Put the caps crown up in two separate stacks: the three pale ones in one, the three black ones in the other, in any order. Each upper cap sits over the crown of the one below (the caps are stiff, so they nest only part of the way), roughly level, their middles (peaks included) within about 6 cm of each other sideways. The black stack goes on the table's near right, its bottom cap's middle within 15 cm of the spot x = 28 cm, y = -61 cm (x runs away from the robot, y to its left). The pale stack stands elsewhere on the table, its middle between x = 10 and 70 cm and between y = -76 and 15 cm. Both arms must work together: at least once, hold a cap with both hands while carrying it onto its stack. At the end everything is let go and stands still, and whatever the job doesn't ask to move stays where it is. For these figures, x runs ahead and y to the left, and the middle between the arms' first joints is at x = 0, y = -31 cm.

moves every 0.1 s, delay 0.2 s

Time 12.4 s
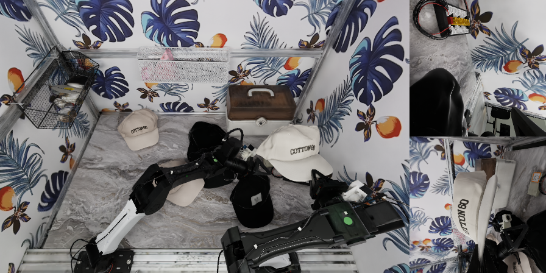C552 R585636329499526597503597474004 L565686353592532477530405488072

L497570497497499523505
L488557496496499519500
L483544495496499515500
L471531497496499512500
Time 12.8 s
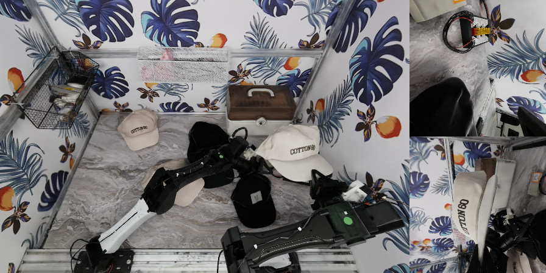C552 R585636329499526597503597474004 L567697357587545479543411486085

L461517501497499509500
L455483507499499505500
L455455514502498500500
L450442515502494499500
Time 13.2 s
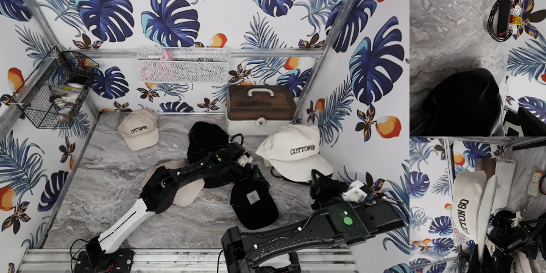C552 R585636329499526597503597474004 L559706355581553476552415491085

L444443510499491501500
L433457511497484502495
L426469516495478503495
L418486521493472503493
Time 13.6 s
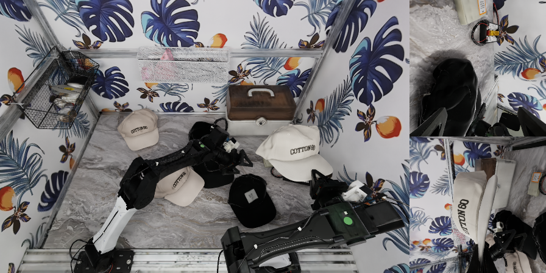C552 R585636329499526597503597474004 L541683363586550486549413492083

L417492528494468503500
L416497530494466502494
L417498531495466502500
L416501530495466501493
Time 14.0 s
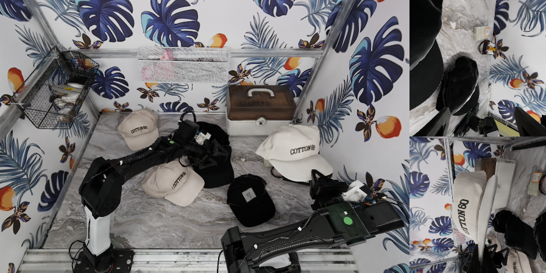C552 R585636329499526597503597474004 L513675370586551509550414511075

L415505529495466501495
L414513527495465502493
L414518527495464502500
L416525525496464501493
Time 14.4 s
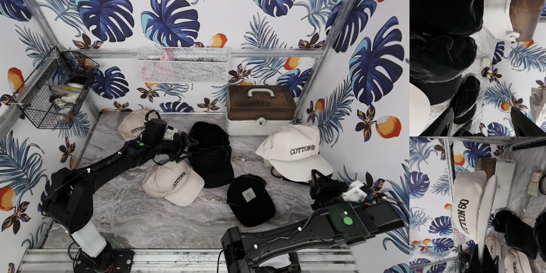C552 R585636329499526597503597474004 L485672379579550537542413528067

L417529524497463501495
L420536522498461500492
L423539521501460499494
L429545519504458499492
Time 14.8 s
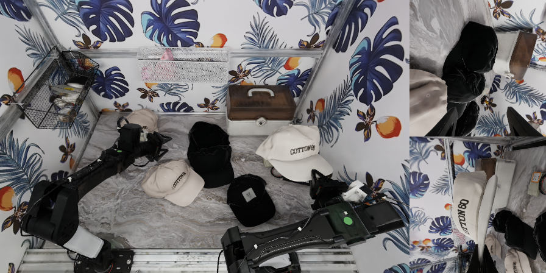C552 R585636329499526597503597474004 L459678387560551562529414542058

L432547519507456499494
L440549523510458500492
L443554527511459500495
L454548524509466501500
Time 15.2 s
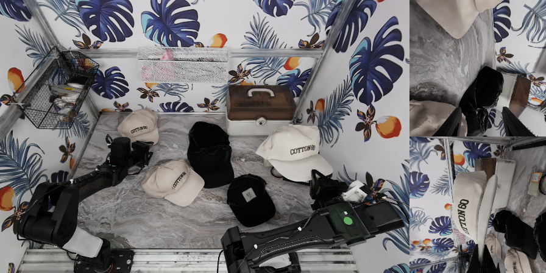C552 R585636329499526597503597474004 L440691391533547582513412545047

L464535519508473500500
L476513512508482500500
L484505505505488500500
L489506500502492500500
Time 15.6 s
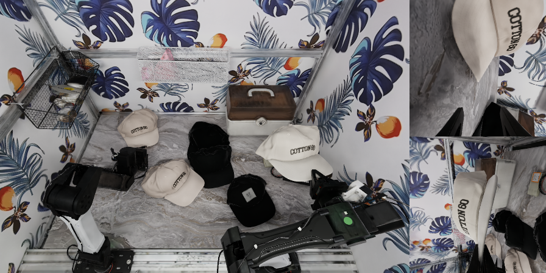C552 R585636329499526597503597474004 L431704399511541590503409541045

L491511497499494501500
L492515495497495501500
L493518494495495501500
L494519494495496501500
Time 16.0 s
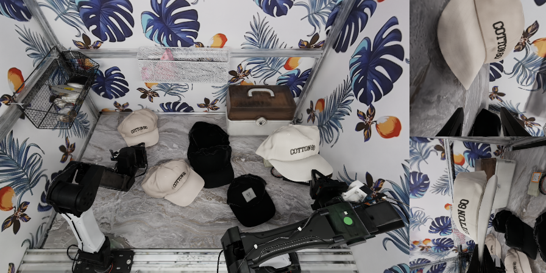C552 R585636329499526597503597474004 L429701400508535593500407535045

L496516493495498501500
L499512494496499501500
L501506497
L501503498
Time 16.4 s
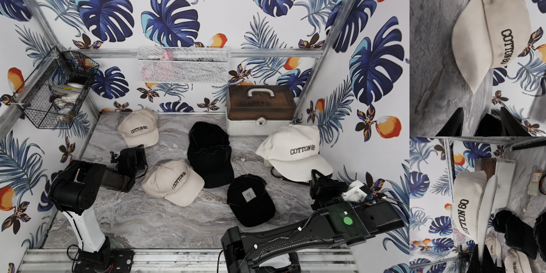C552 R585636329499526597503597474004 L427705399504539592500408539045

L500503499
L500503499
L501502499
hold
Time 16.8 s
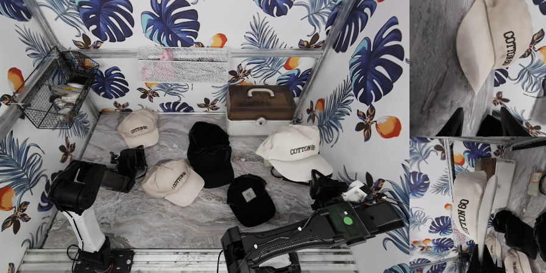C552 R585636329499526597503597474004 L427705399503539592500408539045

hold
hold
hold
hold
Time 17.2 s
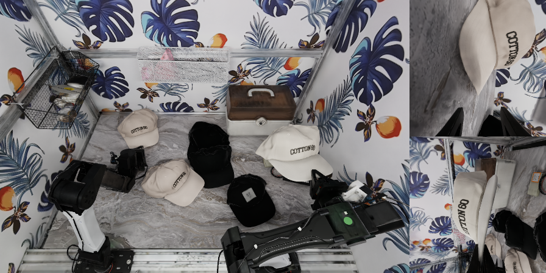C552 R585636329499526597503597474004 L427706399503540592500408540045

L501502504
L501505508
L501511517
L501512527
L503507535504502499500
L502502537505502499500
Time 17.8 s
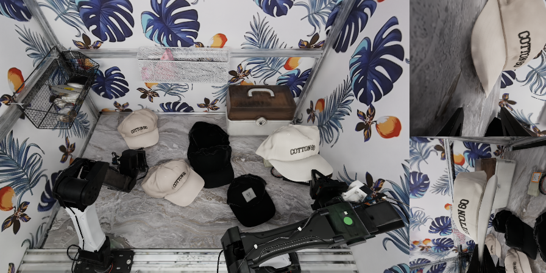C552 R585636329499526597503597474004 L427712401503544590501410544045

L500504533503502500500
L499505530
L499505523
L499505516
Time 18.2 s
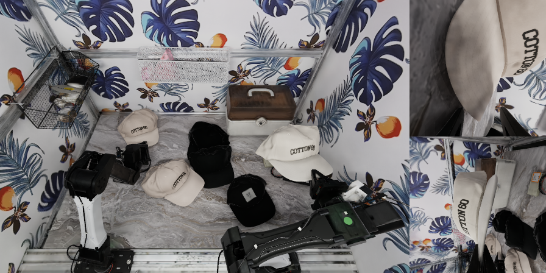C552 R585636329499526597503597474004 L428711413504538592499408538045

L499508507497501501487
L499510502497501501487
R495501503500499500497 L498509500499501501476
R491502507500498499497 L498507499501501501483
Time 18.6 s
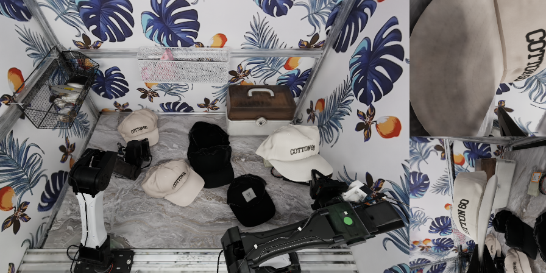C552 R585636329499526597503597474004 L429713416505539592499408539032

R480505514499495499497 L498500499507501501485
R475505520498495498497 L497505495508501502491
R473505526498495498497 L496500495511501503492
R478504530499499497497 L496497496512500503495
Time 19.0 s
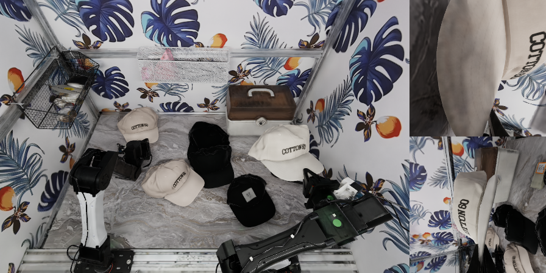C552 R575639332487526596505597474004 L429707417506528596498404528013

R481502534500502497497 L495490498508500503495
R483500537501505496497 L495486499504500503500
R480498542503506496497 L494470498500500503492
R477497547504506496497 L493453495498500503493
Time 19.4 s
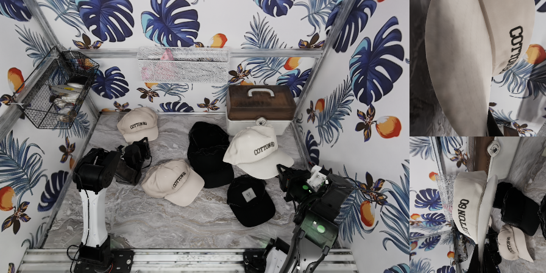C552 R558644340468532589510595470004 L429704417506516599498401516008

R471499553505504496497 L489445481493499502495
R466499557506503497497 L487443470491498501500
R460497558508502497497 L482444456489497500500
R455493558510500499497 L479449448487496498500
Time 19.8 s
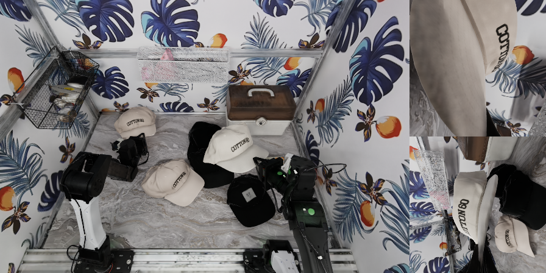C552 R542651352457539582517592465004 L426690413505521598499402521005

R451488556512499500497 L476462439484494498497
R448484556513498501497 L476473435482494497497
R444472556515497503497 L477482432480493497497
R441468557516496505497 L476486431479492496497
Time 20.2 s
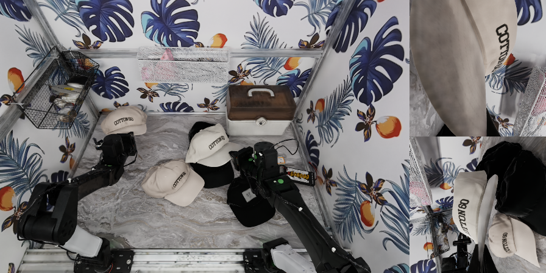C552 R523663366451547573525588460004 L421671396501531595496405531005

R438470556515496506497 L477487429479491496497
R436476553514496506497 L477484428480491496497
R434479551513496506497 L479477428482491496497
R433480550512496506497 L479473426483490496497
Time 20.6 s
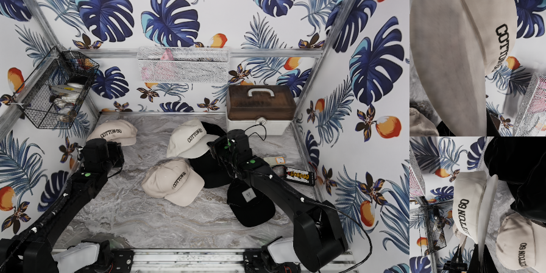C552 R501666380442545568528589465004 L414666374497548587490413548005

R432481548511495506497 L481475423482490496497
R430482547511495507497 L482478421481490496497
R429486544511494507497 L484482421481491496497
R428490541510493506497 L486484422482491496497
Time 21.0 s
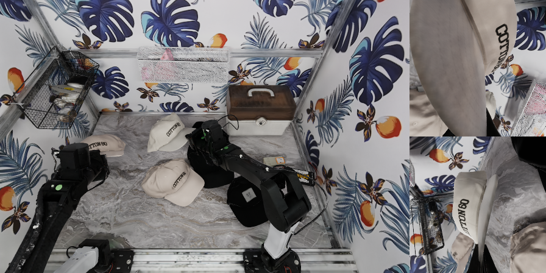C552 R478669394434542563530591471004 L409655353491560579482421558005

R427495538509492506497 L491489436485494496497
R428498536508492506497 L495493449488496496497
R434506531507492504497 L499497468492498497497
R440515527506493503497 L502499482495500499497
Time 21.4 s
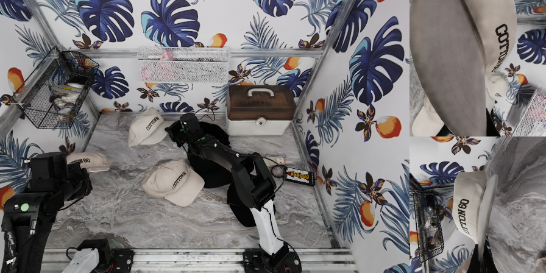C552 R454673406426536557528593478004 L404649334487571570473430566005

R458517519505495502497 L503497491
R472516514505497501497 L501493496
R487506508504499500497 L500491498
R494492508506501501497 L499490499503500500497
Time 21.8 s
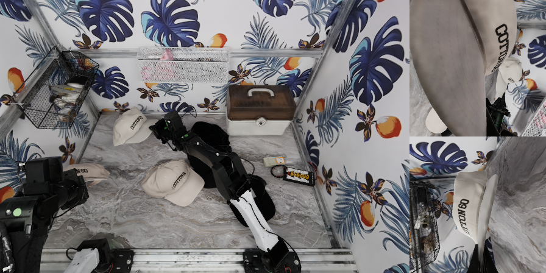C552 R439681412421533551527594481004 L404651330487575564472435571005

R497483507507502502497 L499491499503500500497
R497481507507502503497 L500494500
R497481507507502503497 L500498500
R497481507507503503497
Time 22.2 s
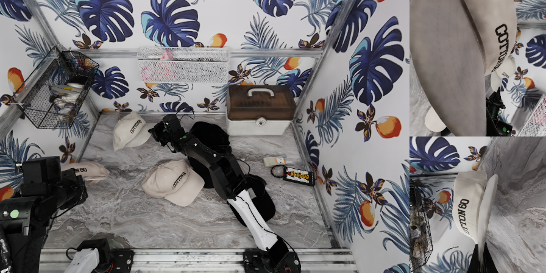C552 R437685412420535549529594480004 L404649330488574566472434569005

R497484507506503502497
R498489505505502502497
R499495504503502501497
R500502503
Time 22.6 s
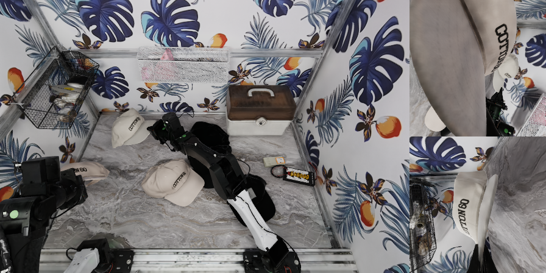C552 R436680413420531551527595485004 L404649330488574566472434569005

R501505502
R501504501
R500503500
hold
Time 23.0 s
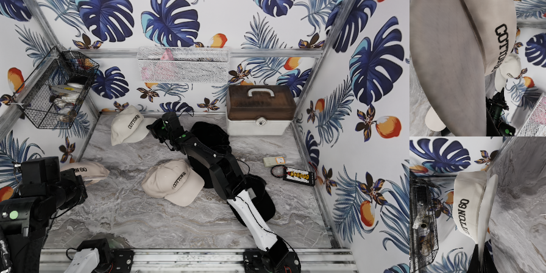C552 R436680414420530552527595485004 L404649330488574566472434569005

hold
R499508500499499499497
R499515501498499499497
R498530503497497497497
R497541504496496496497
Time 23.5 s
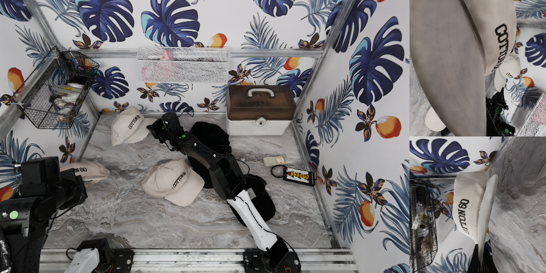C552 R436682414421531552527595485004 L404649330488574566472434569005

R498543505496496496497
R500541503496497497497
R501528500497497498497
R502515500
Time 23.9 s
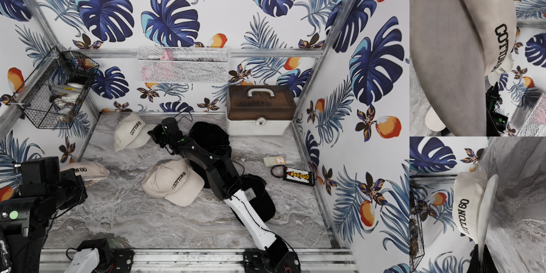C552 R435694415421535550531594483004 L404649330488574566472434569005

R503506499499498501514
R505509498499498500505
R510520496498499500516
R515531493497499499511
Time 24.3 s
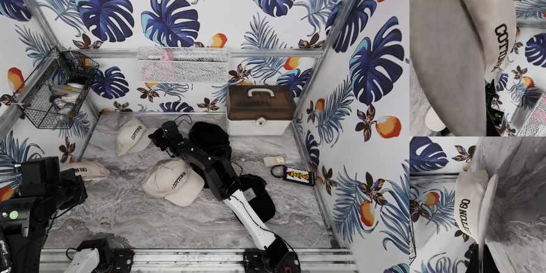C552 R434699415420535549531594484011 L404649330488574566472434569004

R519531491497499499524
R521518492499499501516
R524497493502499503514
R529497488500499501506
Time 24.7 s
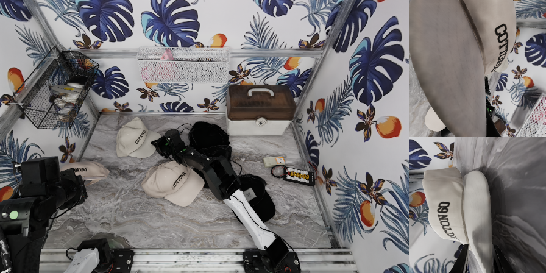C552 R438712412421538548533593481036 L404649330488574566472433569004

R532488484
R534479482498500499500
R534458482497502498500
R531437484498504498500
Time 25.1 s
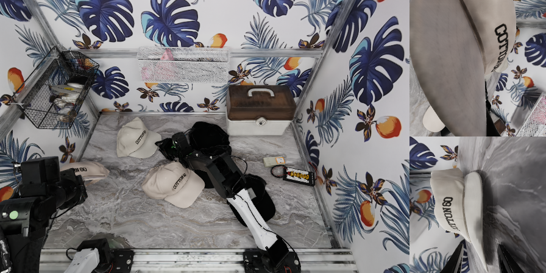C552 R445712408420536549531593482041 L404649330488574566472433569004

R530421481499507497500
R532418476499510496500
R539438463497513494500
R543460453495515492500
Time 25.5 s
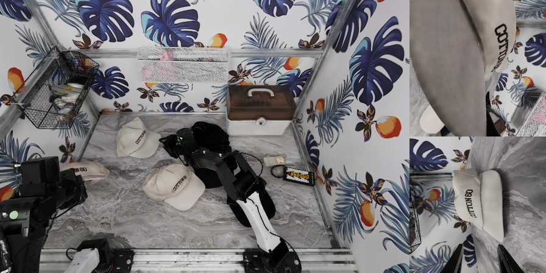C552 R454689402423535553531594483041 L404649330488574566472433569004

R545487441494515491500
R547501436495515491500
R550511435497515493500
R550513438499515495500
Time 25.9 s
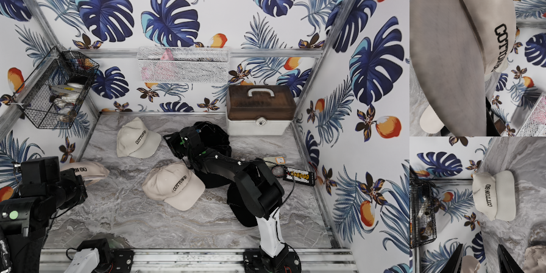C552 R464677385431539561534592479041 L404649330488574566472433569004

R547514440502514497500
R546515442503513499500
R545518443503513500500
R544520444502513501500
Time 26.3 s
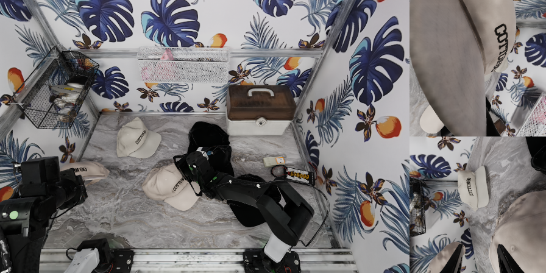C552 R475682365439543567538590477041 L404649330488574566472433569004

R543524446502513501505
R543528447502513502505
R541534455502513501500
R538537463501513502500
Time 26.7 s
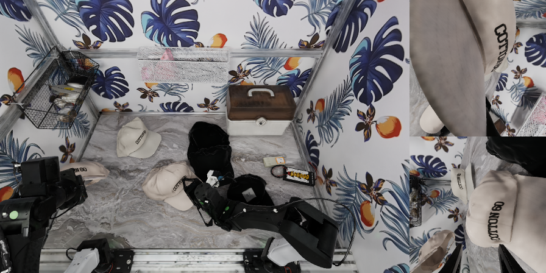C552 R487691341444541572537590477046 L404649330488574566472433569004

R529530480501512502500
R522523491501511502500
R516513500501509502500
R514507502500507502500
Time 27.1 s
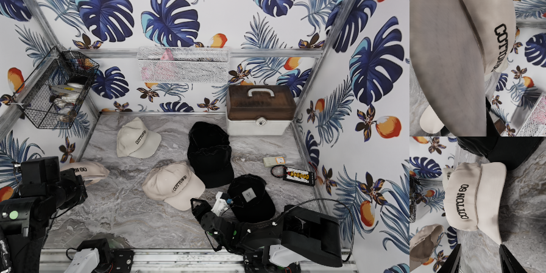C552 R493701330448540575536590476046 L404649330488574566472433569004

R513505502500505500500
R513507501499504498500
R514510500498503497500
R514512499498503496500
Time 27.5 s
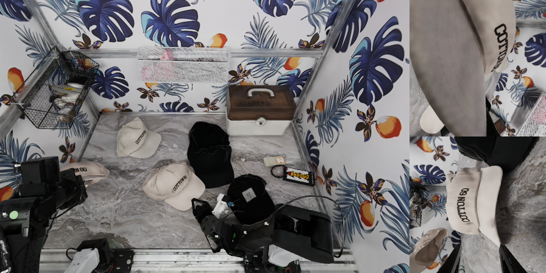C552 R493700330449536578531592477046 L404649330488574566472433569004

R512510499498502496500
R508506500499502497500
R504503500
R503502500
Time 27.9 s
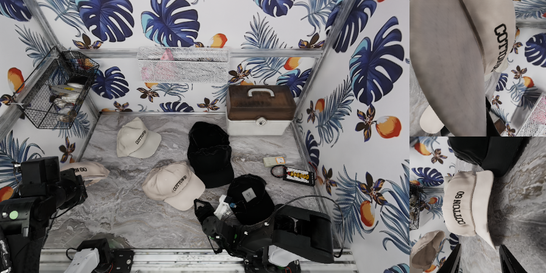C552 R496703330451539578532591475046 L404649330488574566472433569004

R502502500
hold
hold
hold
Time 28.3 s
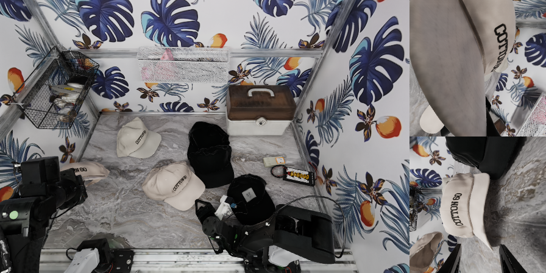C552 R497703330452539579533591475046 L404649330488574566472433569004

hold
R497500495500501500500
R496500490500503500500
R492503487500506500500
R489505488500509501500
R486511501500509501500
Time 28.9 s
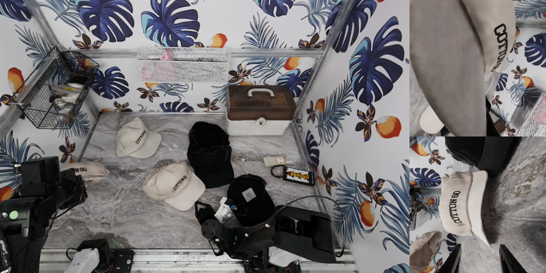C552 R496704327453540579534591474046 L404649330488574566472433569004

R487517512500508501500
R487516522501506501500
R484509528501504504500
R479499528502501506500
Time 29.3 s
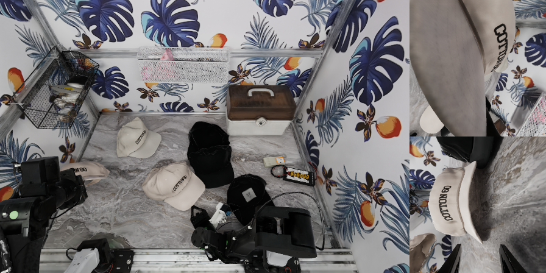C552 R493711327461543581536589471046 L404649330488574566472433569004

R477499526501498504500
R479499518500496502500
R481499513500495501500
R487502505500495500489
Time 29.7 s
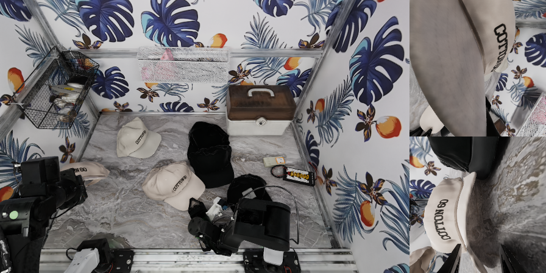C552 R490711337463539584530591471046 L404649330488574566472433569004

R490506501500496500489
R493507498500496501474
R495507497501497502480
R497502497503498506483
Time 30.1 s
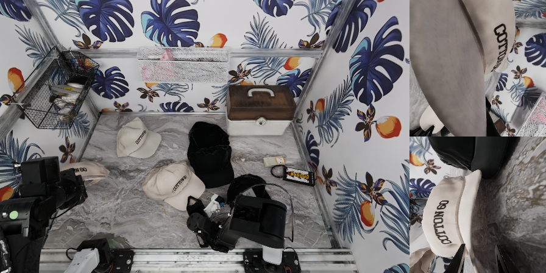C552 R488711338462539584530591471027 L404649330488574566472433569004

R502506495504499506490
R504500496505500509490
R503494497506501510492
R502487499504501507493
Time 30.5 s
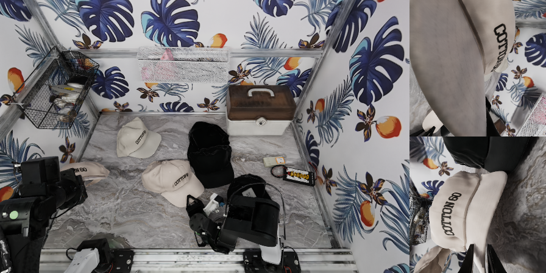C552 R486706339457526587516596479015 L404649330488574566472433569004

R500485499502499502495
R497470501501498498490
R495455505501497496492
R486452516501493492495
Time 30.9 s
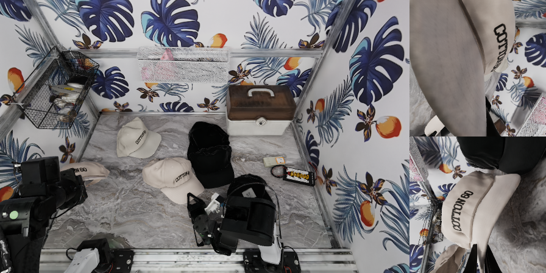C552 R486697339457516589504599485006 L404649330488574566472433569004

R475449527502489491500
R463454540503485489500
R455460544504480488496
R449467548505477488496
